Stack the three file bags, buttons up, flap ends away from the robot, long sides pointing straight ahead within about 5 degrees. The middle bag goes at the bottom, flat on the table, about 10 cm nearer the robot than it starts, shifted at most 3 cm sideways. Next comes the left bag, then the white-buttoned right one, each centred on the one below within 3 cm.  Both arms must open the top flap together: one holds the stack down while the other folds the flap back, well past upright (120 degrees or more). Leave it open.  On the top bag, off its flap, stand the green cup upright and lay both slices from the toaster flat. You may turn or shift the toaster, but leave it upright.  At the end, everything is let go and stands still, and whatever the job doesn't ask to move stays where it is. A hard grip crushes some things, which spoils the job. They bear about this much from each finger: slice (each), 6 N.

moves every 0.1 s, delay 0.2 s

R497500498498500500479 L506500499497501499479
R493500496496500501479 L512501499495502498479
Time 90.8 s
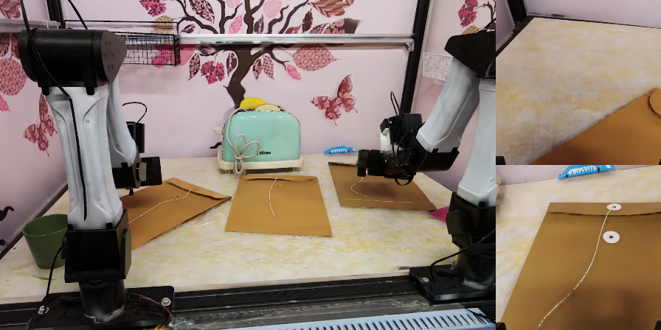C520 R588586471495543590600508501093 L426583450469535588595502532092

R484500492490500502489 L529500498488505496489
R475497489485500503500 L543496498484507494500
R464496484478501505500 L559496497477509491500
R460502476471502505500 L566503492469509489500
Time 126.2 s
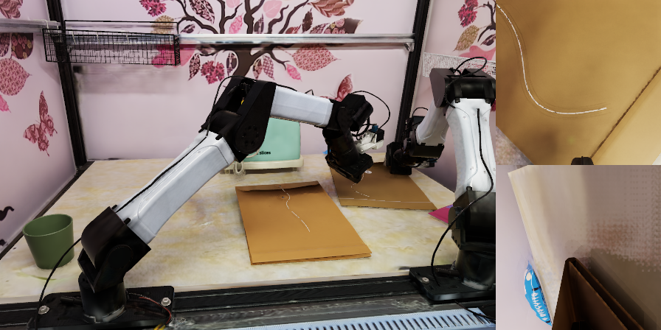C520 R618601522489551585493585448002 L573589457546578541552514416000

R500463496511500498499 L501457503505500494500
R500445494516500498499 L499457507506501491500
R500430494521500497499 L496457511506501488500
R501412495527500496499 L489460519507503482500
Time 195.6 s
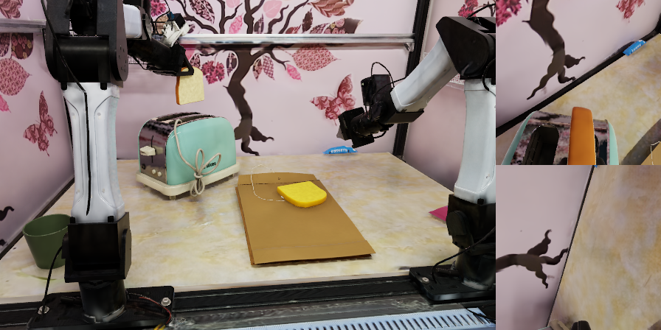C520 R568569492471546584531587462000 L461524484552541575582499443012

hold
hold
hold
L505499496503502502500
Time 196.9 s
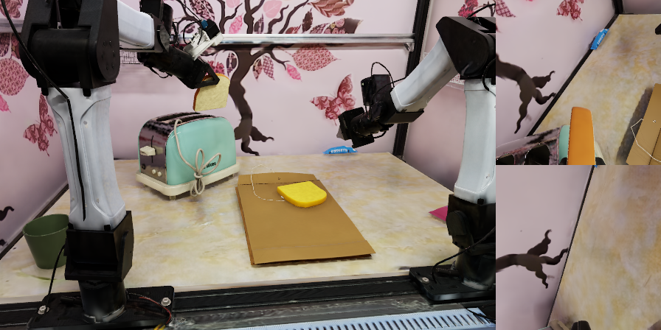C520 R568569492471546584531587462000 L482526465565536567554540426012

L555521444541524528500
L551531447538520525500
L545542454533515521500
L541548459530512517500
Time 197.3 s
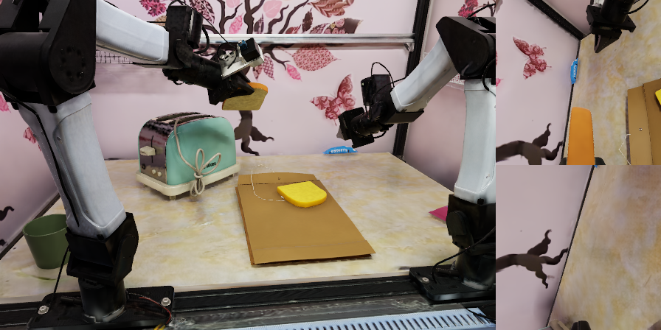C520 R568569492471546584531587462000 L504531444577533555513577437012

L538551464527509514500
L536551467526507511500
L537549469525507509500
L538551471524506508500
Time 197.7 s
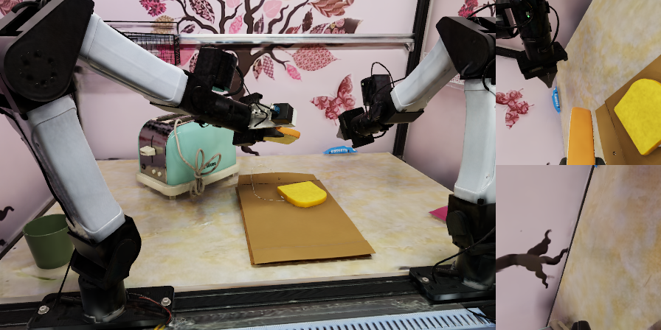C520 R568569492471546584531587462000 L519549428580537547486588454012

L537552473523506507500
L536549473523505506500
L527540483520503502500
L519532491517500499500
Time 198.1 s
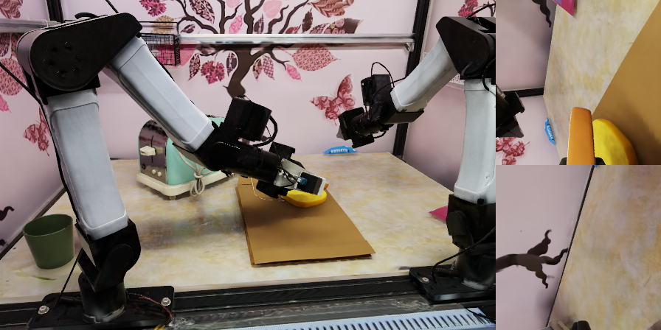C520 R568569492471546584531587462000 L533572414581541541467591473012

L509521501513498496500
L503515505510496494500
L500508506507497494500
L499508503504497495500
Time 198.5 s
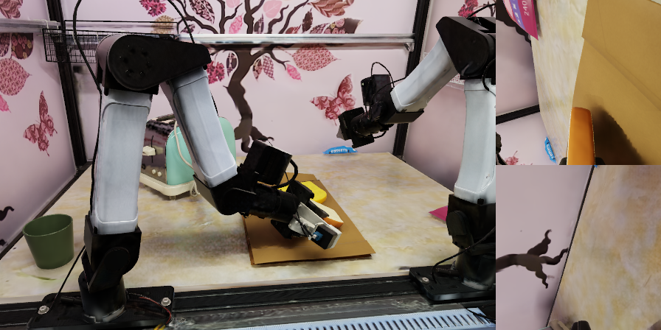C520 R568569492471546584531587462000 L541591407581542541458590488012

L497503502503498496500
L496501501502498497500
L495500500501498498500
L495500499
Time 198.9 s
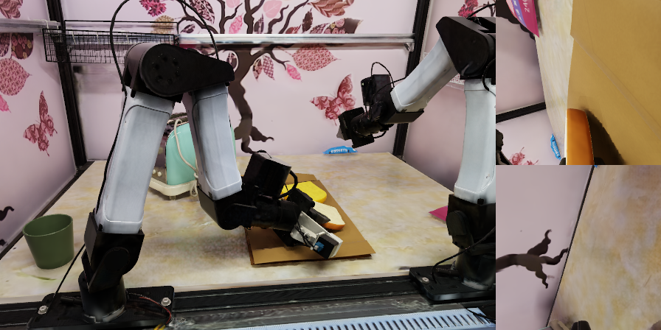C520 R568569492471546584531587462000 L542594408582538543462592492012

L494502499
L493503499
L495503499
L497502500
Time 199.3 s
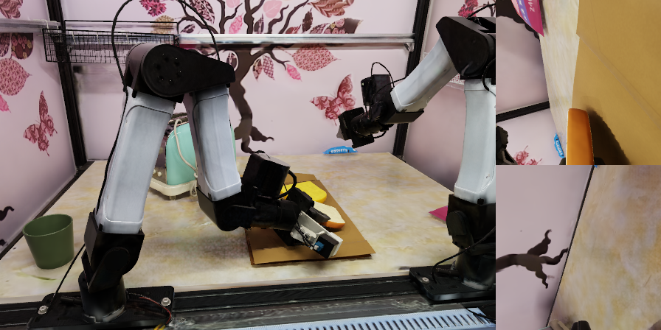C520 R568569492471546584531587462000 L542593408583536543463593493012

hold
hold
hold
hold
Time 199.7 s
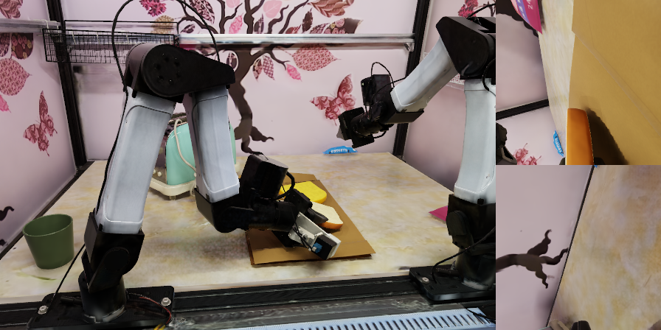C520 R568569492471546584531587462000 L541593408582536544463593493012

hold
L500502499500500500521
L500503499500500500521
L501503498500500500512
